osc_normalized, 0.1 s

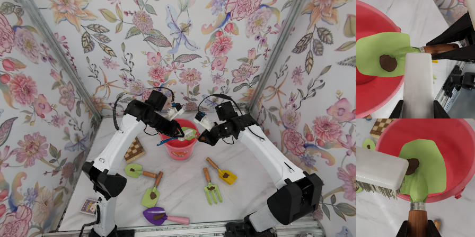R 348 -126 235, 30 56 -77, 77 -62 -15, 22. L 343 -20 283, 3 -66 -75, -62 -60 51, 33. Camera -58 -13 822, 68 -1 -73, -5 -100 -3

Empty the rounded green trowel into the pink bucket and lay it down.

[-0.003, 0.001, 0.000, 0.000, 0.000, 0.000, 1.00, 0.000, 0.000, 0.000, 0.000, 0.000, 0.000, 1.00]
